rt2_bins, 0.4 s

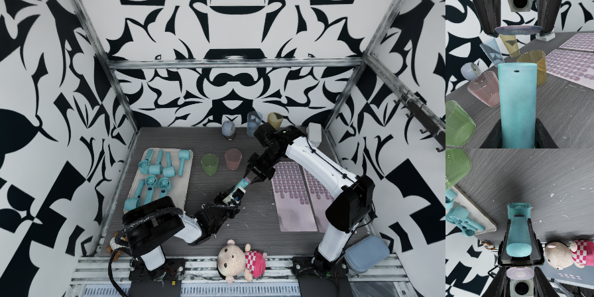R 273 -44 207, -12 48 -87, -57 -75 -33, 27. L 265 2 119, 83 -54 -17, -56 -75 -35, 31. Camera -119 66 887, 62 -1 -78, -1 -100 0

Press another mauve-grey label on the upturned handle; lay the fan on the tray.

0 128 128 128 128 128 128 196 128 128 128 128 128 128 201
